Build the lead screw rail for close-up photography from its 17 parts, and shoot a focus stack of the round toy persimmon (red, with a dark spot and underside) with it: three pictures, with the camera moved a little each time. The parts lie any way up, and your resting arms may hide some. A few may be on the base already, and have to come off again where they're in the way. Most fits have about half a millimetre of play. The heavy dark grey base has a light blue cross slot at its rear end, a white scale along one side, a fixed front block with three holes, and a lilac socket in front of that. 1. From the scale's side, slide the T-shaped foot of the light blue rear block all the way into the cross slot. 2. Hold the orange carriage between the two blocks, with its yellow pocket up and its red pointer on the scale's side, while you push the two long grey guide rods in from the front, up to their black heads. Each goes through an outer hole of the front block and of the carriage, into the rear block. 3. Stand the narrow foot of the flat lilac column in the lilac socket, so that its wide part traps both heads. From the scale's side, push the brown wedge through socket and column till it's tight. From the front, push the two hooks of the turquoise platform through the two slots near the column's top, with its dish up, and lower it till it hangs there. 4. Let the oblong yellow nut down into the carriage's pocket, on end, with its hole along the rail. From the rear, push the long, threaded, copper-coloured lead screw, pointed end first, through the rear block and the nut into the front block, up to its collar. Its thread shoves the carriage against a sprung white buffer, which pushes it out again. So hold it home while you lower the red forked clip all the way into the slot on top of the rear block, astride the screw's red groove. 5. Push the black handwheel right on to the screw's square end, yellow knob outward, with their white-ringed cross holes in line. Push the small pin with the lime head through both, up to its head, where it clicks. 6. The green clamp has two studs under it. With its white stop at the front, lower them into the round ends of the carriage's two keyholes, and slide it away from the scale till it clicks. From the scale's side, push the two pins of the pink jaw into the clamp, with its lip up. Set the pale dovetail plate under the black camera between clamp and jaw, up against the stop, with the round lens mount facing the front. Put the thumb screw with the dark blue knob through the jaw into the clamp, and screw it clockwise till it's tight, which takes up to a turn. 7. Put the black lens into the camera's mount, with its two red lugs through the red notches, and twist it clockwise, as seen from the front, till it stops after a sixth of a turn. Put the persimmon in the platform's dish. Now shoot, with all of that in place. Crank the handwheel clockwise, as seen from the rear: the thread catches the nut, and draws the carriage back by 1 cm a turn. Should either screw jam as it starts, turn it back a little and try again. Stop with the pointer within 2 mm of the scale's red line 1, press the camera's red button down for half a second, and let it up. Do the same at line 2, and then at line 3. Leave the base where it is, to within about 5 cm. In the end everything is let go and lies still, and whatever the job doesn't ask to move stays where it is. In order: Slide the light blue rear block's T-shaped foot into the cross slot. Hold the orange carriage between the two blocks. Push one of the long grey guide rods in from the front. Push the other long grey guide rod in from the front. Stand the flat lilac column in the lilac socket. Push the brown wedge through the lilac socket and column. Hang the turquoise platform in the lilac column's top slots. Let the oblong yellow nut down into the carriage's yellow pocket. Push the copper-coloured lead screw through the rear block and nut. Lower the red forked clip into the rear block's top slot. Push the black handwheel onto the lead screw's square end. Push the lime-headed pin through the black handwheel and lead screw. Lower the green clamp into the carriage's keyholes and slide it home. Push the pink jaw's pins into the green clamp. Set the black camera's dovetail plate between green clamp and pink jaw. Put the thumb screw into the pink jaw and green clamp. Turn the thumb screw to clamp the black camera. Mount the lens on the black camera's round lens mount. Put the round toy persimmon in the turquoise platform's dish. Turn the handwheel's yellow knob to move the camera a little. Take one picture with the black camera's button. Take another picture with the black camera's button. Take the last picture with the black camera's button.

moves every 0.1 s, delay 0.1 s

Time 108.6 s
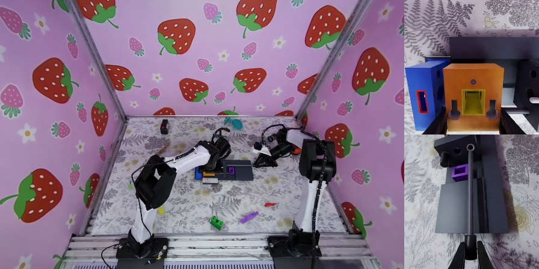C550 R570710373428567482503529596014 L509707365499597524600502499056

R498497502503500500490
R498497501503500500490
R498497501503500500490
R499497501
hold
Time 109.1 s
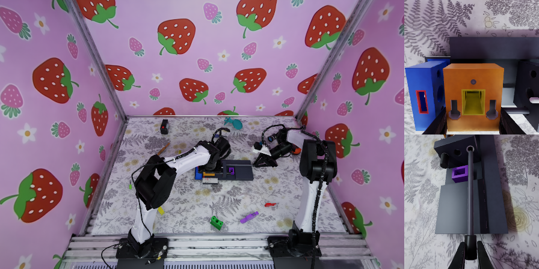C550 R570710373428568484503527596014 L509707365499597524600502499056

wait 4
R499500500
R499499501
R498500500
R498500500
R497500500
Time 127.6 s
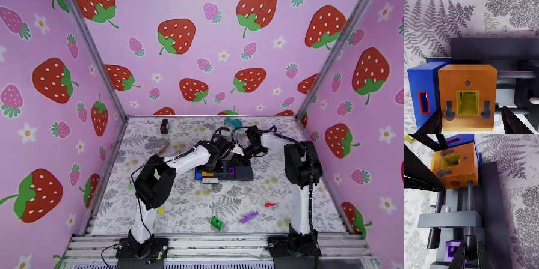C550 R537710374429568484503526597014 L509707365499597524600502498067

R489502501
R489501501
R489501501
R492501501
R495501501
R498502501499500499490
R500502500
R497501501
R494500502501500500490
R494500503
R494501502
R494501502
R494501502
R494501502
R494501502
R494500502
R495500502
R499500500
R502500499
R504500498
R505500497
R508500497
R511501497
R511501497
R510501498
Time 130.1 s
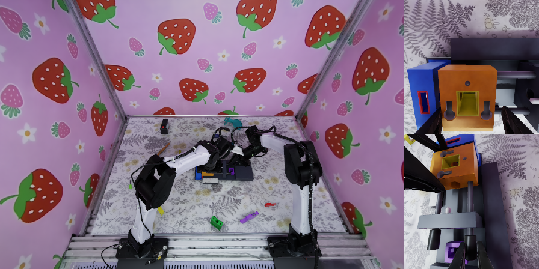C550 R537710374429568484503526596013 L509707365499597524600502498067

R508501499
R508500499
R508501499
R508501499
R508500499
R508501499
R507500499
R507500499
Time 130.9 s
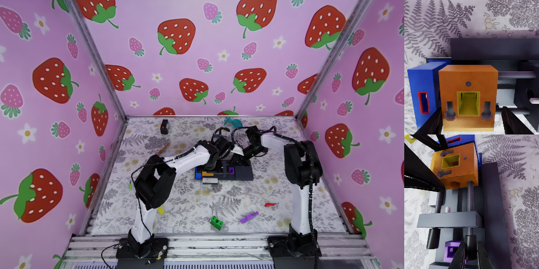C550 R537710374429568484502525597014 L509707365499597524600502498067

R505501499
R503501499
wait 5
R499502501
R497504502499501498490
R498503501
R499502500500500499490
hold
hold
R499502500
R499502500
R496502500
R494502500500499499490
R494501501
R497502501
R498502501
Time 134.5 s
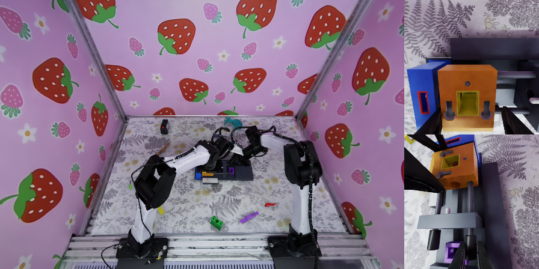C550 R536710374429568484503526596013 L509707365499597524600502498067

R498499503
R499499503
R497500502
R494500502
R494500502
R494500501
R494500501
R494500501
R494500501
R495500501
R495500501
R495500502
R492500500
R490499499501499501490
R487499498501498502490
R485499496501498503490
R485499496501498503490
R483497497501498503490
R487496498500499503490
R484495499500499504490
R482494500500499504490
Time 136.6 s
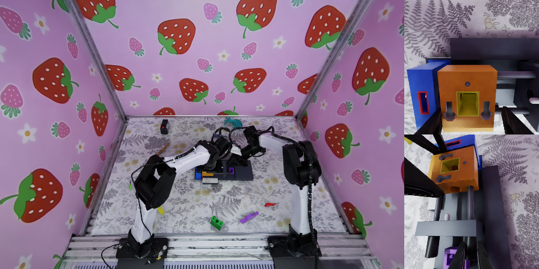C550 R535710374429569484503525597014 L509707365499597524600502498067

R485495500500499503490
R488497500
R489497499500499502490
R492498499
R495499499500499501490
R497500499499500500490
R500501499
R499501500
R499500500
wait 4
R499500500500500500525
R499500501500500500525
R499500501500500500521
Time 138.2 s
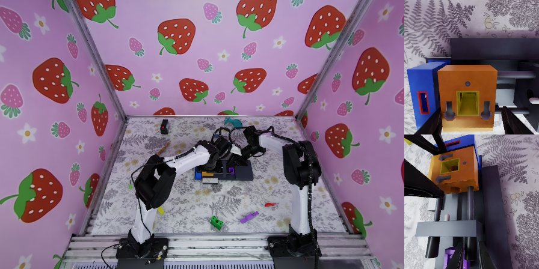C550 R534710374429569484503525597036 L509707365499597524600502498067

R502501501
R504502500
R504503500
R503503499
R502503499
R502502498
R501502498
R501502498
R501502498
R501501499
R501501498
R501501499
R501501499
hold
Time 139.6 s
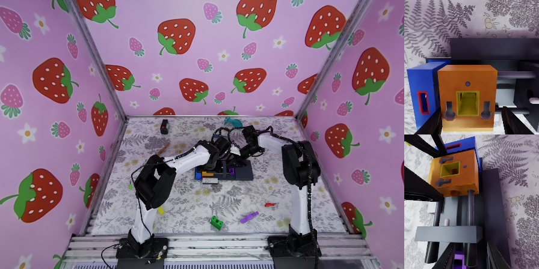C550 R533710374429569484502525597038 L509707365499597524600502498067

hold
R507491503501500501500 L502488497
R512480507503500502500 L504475493500500499500
R521471508503500502500 L499461494500501498500
R525461510504499502500 L492452494501502497500
R526446504507497501500 L474445494501506495500
R526434496508495500500 L459440494501510493500
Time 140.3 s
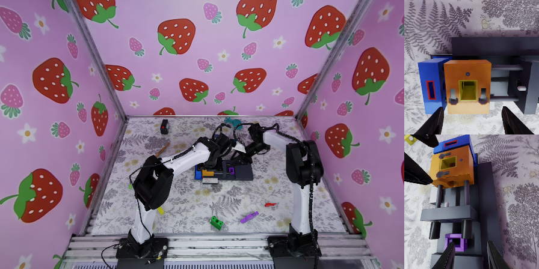C550 R542705377429569485505525597038 L508698364501597523600500496067

R519425482511492499500 L447441495503514491500
R513419473513490498500 L441449491503518491500
R506429466513489496491 L449463485503521493500
R502441464512489494491 L459472484504523494500
R500452464510490493494 L465478483504523494500
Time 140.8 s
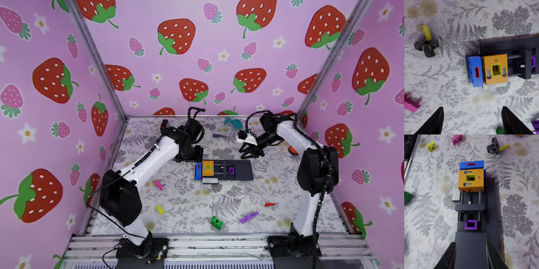C550 R547681370430571488497514599030 L486678364515595528598490482067

R498467474508492494500 L479486486503518495500
R499471471508493494500 L479487486505518495500
R501471468508493493500 L477488484507519495500
R501469461509492493500 L473487482508520495500
R500469455509491492500 L471485484511519494500
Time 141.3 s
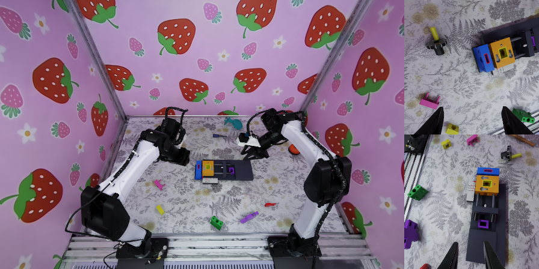C550 R546671359436576487488507599030 L474675359525593528593486465067

R501473452508492491500 L475487483513521495500
R501477454508493490500 L478492482513521495500
R503483453508493488500 L481494483514521495500
R505487453508493488500 L483496484515522495500
R506490454508494487500 L485497485516521496500
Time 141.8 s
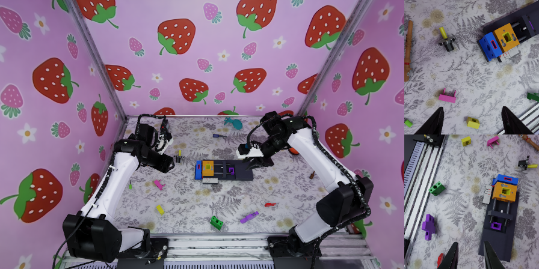C550 R544663341445582487476500597030 L462673353534588533584487447067

R509496454508495486500 L486499485517521496500
R510502455508495484500 L488501484518521496500
R512506458508496484500 L489502485518521496500
R512514464509497482500 L491506485519521496500
R513521469510498481500 L492509485519521496500
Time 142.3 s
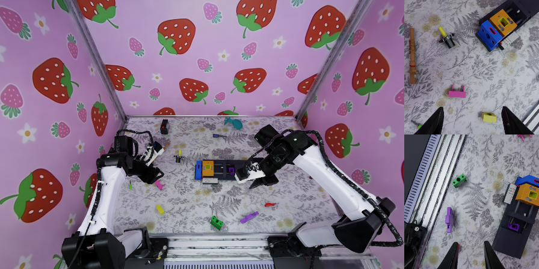C550 R545664322461591486465499594030 L452676347543582538573493432067

R511518480510500484500 L497507488517518496500
R511522487511502484500 L503499494513514497500
R509526492513503484500 L508492499510510498500
R508524494512502486500 L508491500507506498500
R507526498512503486500 L506492500506504497500
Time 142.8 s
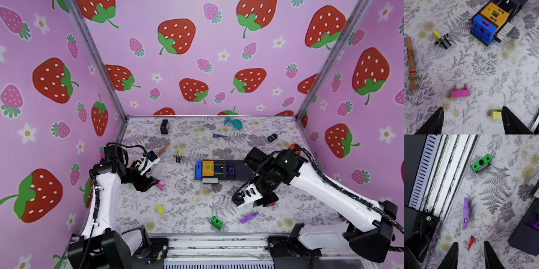C550 R548676310485598488459505591030 L450680344548578540564499423067

R505528502513504487500 L505492500505503497500
R504531501513503487500 L505494500504502497500
R504533503512503488500 L503497500
R503531507512503490500
R502527508512503492500
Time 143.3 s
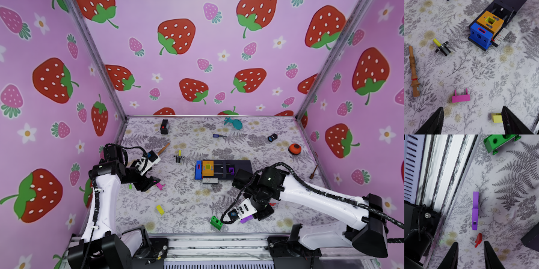C550 R551690307505600495461506592030 L452677344552574542562502421067

R500521509511502494500 L499502499
R497511509510501498500
R497509509509501500500
R498508508508500501500
R499509507507500500500
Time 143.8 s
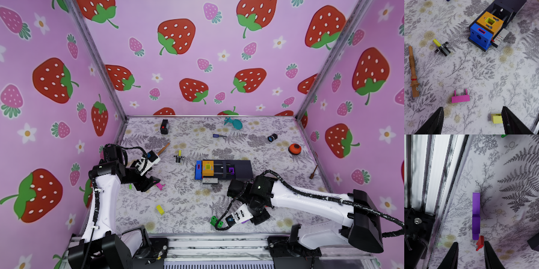C550 R552698308511599500462504593030 L452678344552574542562501422067

R498507507506500500500
R498506507506500500500
R498506506506500500500
R499504505505499500500
R499500506505499501500
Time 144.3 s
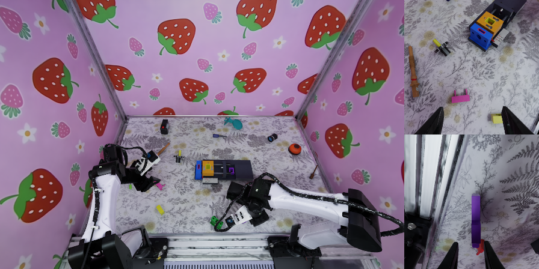C550 R552701308513599502463503593030 L452678344552574542562501422067

R499496507505499501500
R500495507505499501500
R500495507505499501500
R500495506504499501500
R499495506504499501500
R499495505504499501500
R499495506505499501500
R499495505504499501500
R499496504503499501500
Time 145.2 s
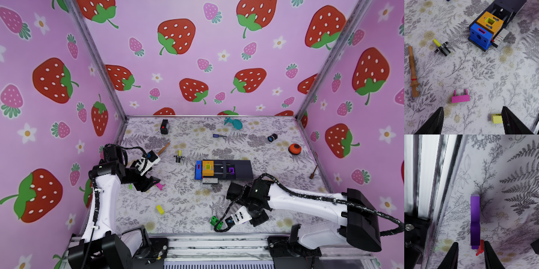C550 R553701309513599503463502593030 L452678344552574542562501422067

R498496503
R498497502
R498498501
R498498501
R498498500
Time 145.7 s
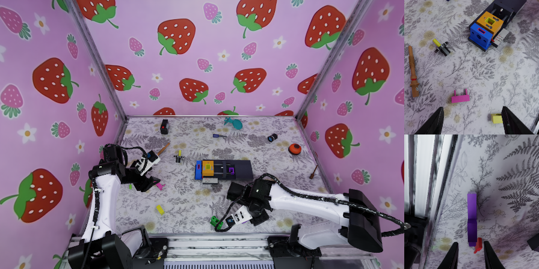C550 R553701309513599505462500593030 L452678344552574542562501422067

hold
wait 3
R501503501
R502506502
R502507502499500500500
R503510501
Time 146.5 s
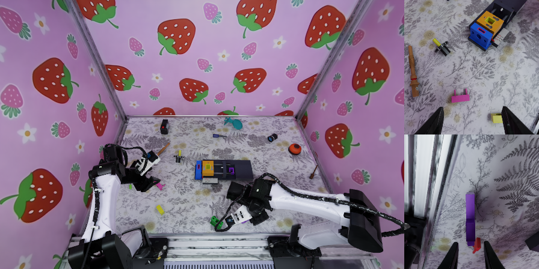C550 R552701310512599506461499592030 L452678344552574542562501422067

R504513500
R504513499
R504514499
R504514499
R505514499
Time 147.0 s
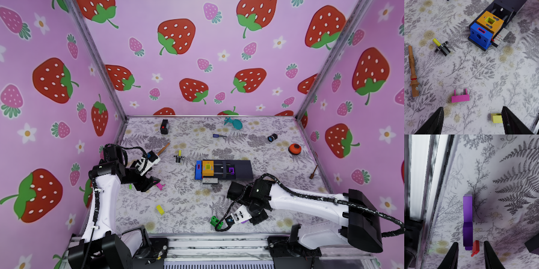C550 R552703310511599506461499592030 L452678344552574542562501422067

R505514499
R504515499
R504515499
R505515499498501498500
R505516499498501498500
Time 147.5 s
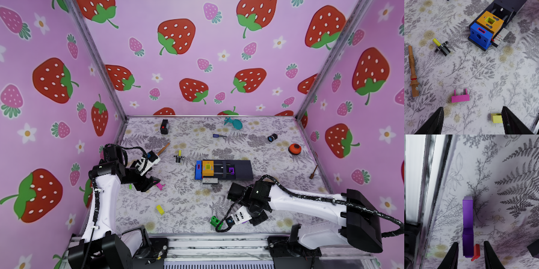C550 R552705310510599506461498592029 L452678344552574542562501422067

R505515499498501497500
R505516498498500497500
R505517498498500498500
R506516498
R505513498
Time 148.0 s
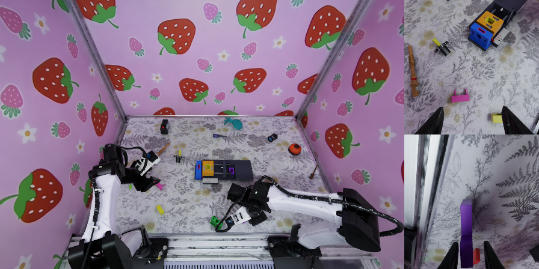C550 R553708311511599506461499592029 L452678344552574542562501422067

R503510498499501498500
R503509497
R504509497499501497500
R505509497498501497500
R506509497498501497500
R505508497499501497500
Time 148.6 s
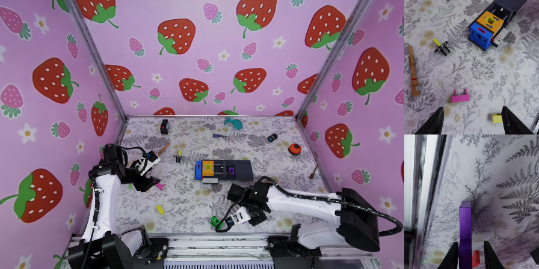C550 R552709311511599506461499592029 L452678344552574542562501422067

R504507497
R503504498
R501502499
hold
hold
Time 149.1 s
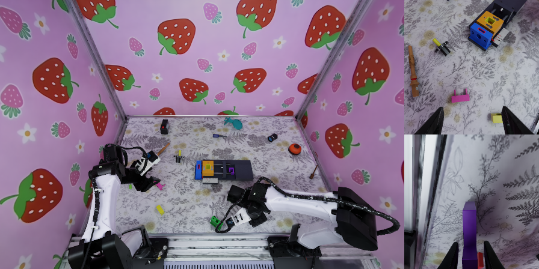C550 R554711310513599505462500593029 L452678344552574542562501422067

hold
R501500500499500500471
R501500500499500500471
R500500500500500500489
R500500500500500500489
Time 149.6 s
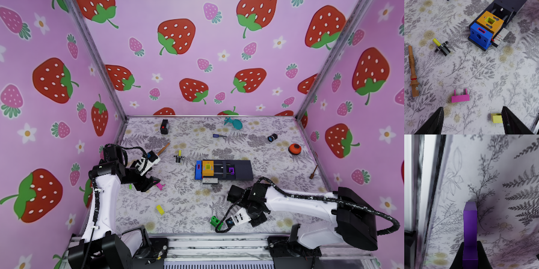C550 R554711310513599505463500593011 L452678344552574542562501422067

R501500500500500500489
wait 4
R499488500 L511501510499501496490
R498476500500501502490 L522502521498501491490
R498473501 L523501523499501490494
R492472507505503506490 L529497526500501488500
R490475511508505509490 L533493528502500485500
R489477514510507511490 L540492531502501483500
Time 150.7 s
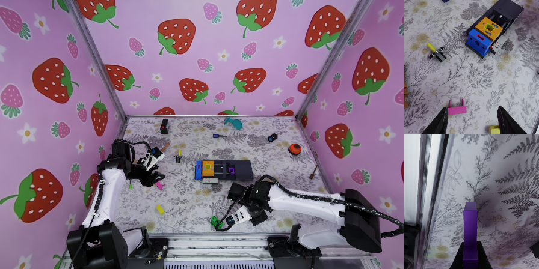C550 R553705311510599507464497593011 L459680350559572538561491421058

R488481517511508512490 L544492530501502482500
R487486518512509513490 L546490528500503481500
R486490519512509513490 L548489525499503481500
R487492520512510514490 L549489521498504481500
R486492522513511514490 L551489517498505482500
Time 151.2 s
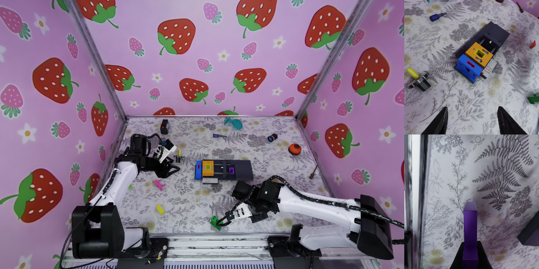C550 R551702315500598518472483595011 L476681358572561532556476421058

R484490523513511515490 L551489514497506482500
R482488525514511516490 L552490509496507482500
R482487525514511517490 L552490505495507483500
R483487525514511518490 L552490502495508483500
R483486526513512518490 L551490498494509484500
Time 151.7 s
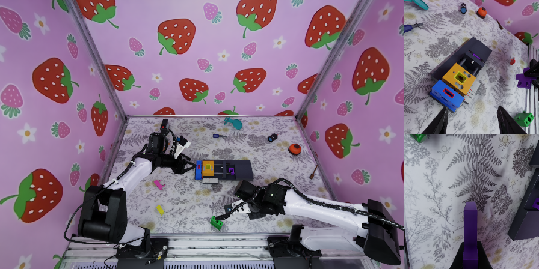C550 R548701320489595530486468594011 L494681360584550521544459420058

R482485527513512518490 L550491496494509484500
R481483527514512518490 L550491493494510485500
R481482527514512519490 L550491490494510486500
R482480528514513520490 L550491487494510487500
R483479527514512520490 L545491488495510488500
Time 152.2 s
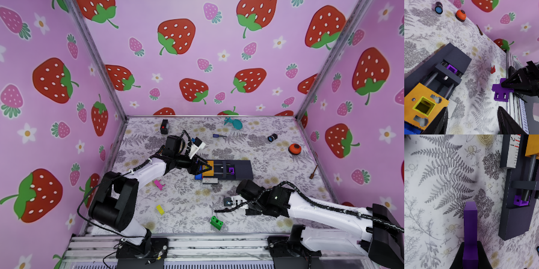C550 R545700326480588543503457590011 L512683356592540505529443423058

R483477530515514522490 L542491490497508490500
R483475532516515524490 L540492494498506491500
R483472534517517526490 L527489497501504493500
R483470535518518528490 L514486500504503493500
R484467535518518529490 L506484504506501494500
